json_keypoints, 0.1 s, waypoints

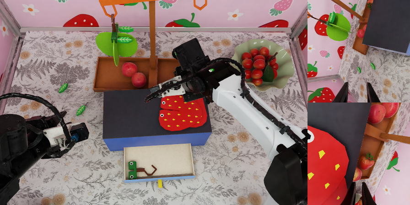R 406 -89 162, 45 15 -88, 84 27 48, 12. L 243 225 262, 77 -28 -58, -64 -29 -71, 30. Camera 5 -6 867, 43 1 -90, 0 -100 -1
{"right": {"points": [351.2, -107.0, 267.5, 392.3, -93.6, 154.4, 418.9, -85.0, 169.6]}, "left": {"points": [151.0, 258.9, 330.7, 227.3, 218.2, 243.9, 259.1, 232.6, 279.3]}}

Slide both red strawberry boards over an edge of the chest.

{"right": {"points": [348.9, -105.9, 262.2, 389.3, -93.4, 148.8, 416.2, -84.5, 163.9]}, "left": {"points": [151.3, 258.6, 331.3, 227.6, 218.0, 244.5, 259.4, 232.3, 279.9]}}
